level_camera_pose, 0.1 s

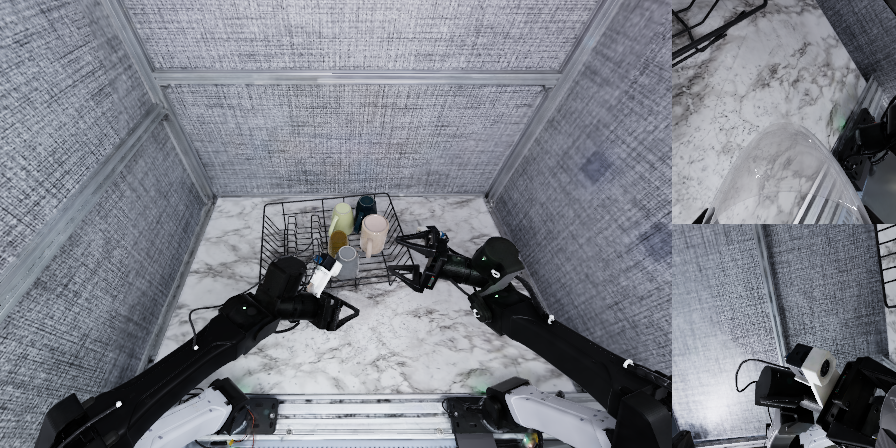R 133 496 323, -97 -2 25, -6 98 -17, 88. L 19 602 250, 83 53 19, 53 -62 -57, 68. Camera 795, 0 77 64, 100 0 0
R533624331403498525494598483088 L505650313583553519553438443068

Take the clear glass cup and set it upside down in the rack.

L507635320595524518530430435026
